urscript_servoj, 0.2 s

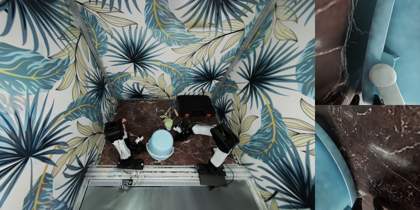R joints 34 103 48 -23 -37 19, 203 -45 20, -21 59 -78, 24 -74 -63, 14. L joints 23 106 20 -47 59 42, 109 194 28, 1 -93 -37, 12 -37 92, 16. Camera -133 90 914, 64 4 -77, 6 -100 0
servoj([0.5935, 1.7908, 0.8452, -0.4083, -0.6429, 0.3384]) # right
rq_move(216) # right
servoj([0.4055, 1.8567, 0.3461, -0.8216, 1.0317, 0.7406]) # left
rq_move(210) # left

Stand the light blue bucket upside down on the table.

servoj([0.5966, 1.7901, 0.8446, -0.3928, -0.7176, 0.3399]) # right
rq_move(213) # right
